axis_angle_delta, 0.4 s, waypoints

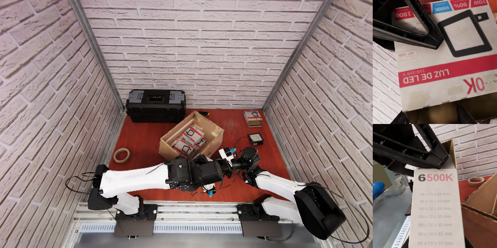R 154 -49 219, -13 99 -1, 97 12 -23, 37. L 157 2 280, 70 -26 -67, -24 79 -56, 51. Camera -128 71 893, 63 -1 -78, 0 -100 2

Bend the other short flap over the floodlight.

right position: -0.1 0.1 0.1; rotation: 0.19 -0.98 0.11 0.4; gripper: 3.5
left position: -0.3 0.2 1.0; rotation: -0.99 0.06 0.10 6.7; gripper: 5.0
